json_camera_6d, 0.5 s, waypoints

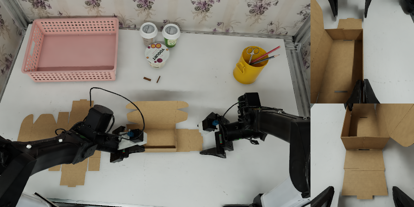R 158 118 851, -78 28 55, 0 -89 45, 87. L -48 146 819, 81 26 52, 1 89 -45, 2. Camera 842, 0 -44 -90
{"right": {"position": [0.158, 0.118, 0.851], "rotation": [-0.620, -0.354, -0.700, 0.001, -0.893, 0.451], "gripper": 0.087}, "left": {"position": [-0.048, 0.146, 0.819], "rotation": [0.581, -0.372, -0.724, 0.007, 0.891, -0.453], "gripper": 0.002}}

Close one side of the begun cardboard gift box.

{"right": {"position": [0.157, 0.125, 0.867], "rotation": [-0.619, -0.352, -0.702, -0.008, -0.891, 0.454], "gripper": 0.087}, "left": {"position": [-0.048, 0.146, 0.819], "rotation": [0.582, -0.372, -0.723, 0.007, 0.891, -0.453], "gripper": 0.000}}
